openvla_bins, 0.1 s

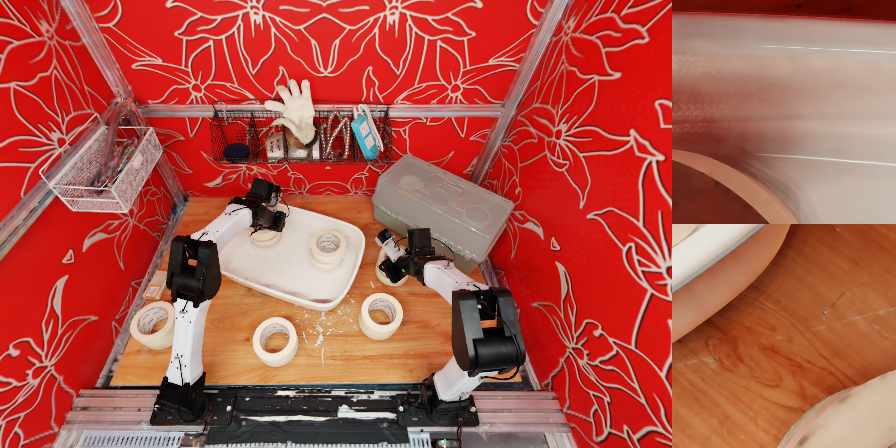R 155 128 946, -41 10 91, 78 -47 41, 25. L -214 -3 1065, 13 17 98, 97 19 -16, 50. Camera 880, 0 -65 -76

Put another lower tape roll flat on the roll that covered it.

128 128 127 128 128 128 44 128 127 128 129 128 128 135
